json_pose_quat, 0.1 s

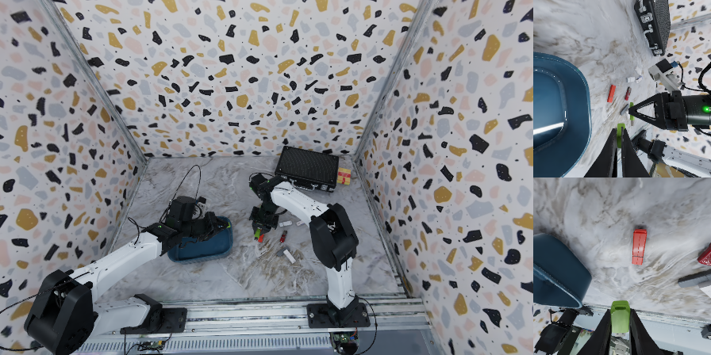R 268 -40 98, -22 30 -93, -27 -93 -24, 17. L 274 79 144, 36 -72 -59, 12 -59 80, 7. Camera -102 -52 880, 63 -3 -78, -3 -100 1
{"right": {"position": [0.268, -0.040, 0.098], "rotation": [0.137, -0.974, 0.121, 0.131], "gripper": 0.017}, "left": {"position": [0.274, 0.079, 0.144], "rotation": [0.431, 0.881, 0.135, 0.139], "gripper": 0.007}}

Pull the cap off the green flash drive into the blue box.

{"right": {"position": [0.249, -0.038, 0.102], "rotation": [0.137, -0.977, -0.153, 0.058], "gripper": 0.000}, "left": {"position": [0.267, 0.110, 0.138], "rotation": [0.402, 0.902, 0.036, 0.157], "gripper": 0.000}}
